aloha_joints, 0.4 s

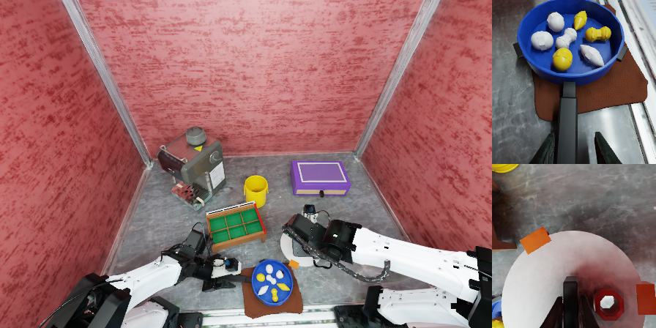R joints 55 72 50 -50 21 55, 197 -126 120, 46 1 -89, -4 -100 -3, 12. L joints -25 70 17 -16 46 60, 121 113 35, -9 -75 -66, -100 9 2, 34. Camera -99 62 803, 70 -1 -71, -4 -100 -2
[-0.441, 1.217, 0.293, -0.280, 0.795, 1.043, 0.36, 0.966, 1.258, 0.874, -0.879, 0.363, 0.954, 0.13]

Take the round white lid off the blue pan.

[-0.384, 1.082, 0.430, -0.570, 0.859, 1.127, 0.36, 0.500, 1.187, 0.750, -0.905, 0.412, 1.087, 0.00]
